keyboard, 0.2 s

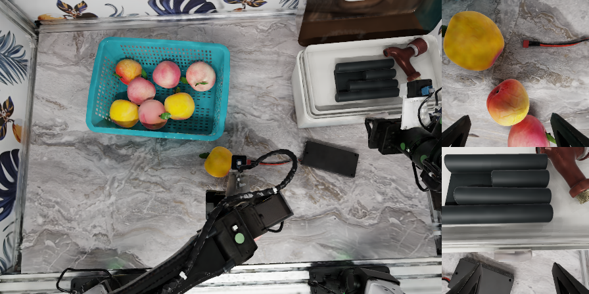R 356 617 169, -3 78 63, 100 -1 6, 76. L 27 685 1, 5 95 30, 100 -4 -4, 92. Camera 787, -2 98 18, 100 2 0

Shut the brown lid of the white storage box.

R> r1
